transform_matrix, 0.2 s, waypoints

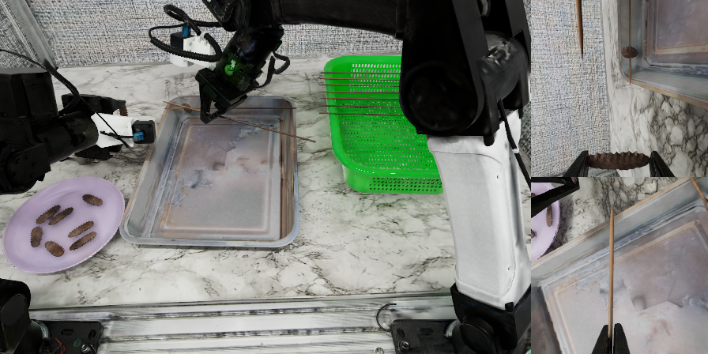R 342 73 139, 1 56 -83, 86 -43 -28, 2. L 359 236 128, 88 -24 -40, -40 4 -91, 44. Camera -124 -39 500, 66 2 -75, 0 -100 -2
right matrix: 0.509 0.861 0.008 0.342 0.713 -0.426 0.557 0.073 0.483 -0.278 -0.830 0.139; gripper: 0.002
left matrix: -0.237 -0.405 0.883 0.359 -0.970 0.041 -0.241 0.236 0.061 -0.913 -0.402 0.128; gripper: 0.044

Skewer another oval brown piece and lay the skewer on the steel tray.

right matrix: 0.455 0.885 -0.093 0.331 0.741 -0.318 0.592 0.094 0.494 -0.338 -0.801 0.131; gripper: 0.000
left matrix: -0.255 -0.368 0.894 0.360 -0.964 0.026 -0.264 0.229 0.074 -0.929 -0.361 0.130; gripper: 0.043
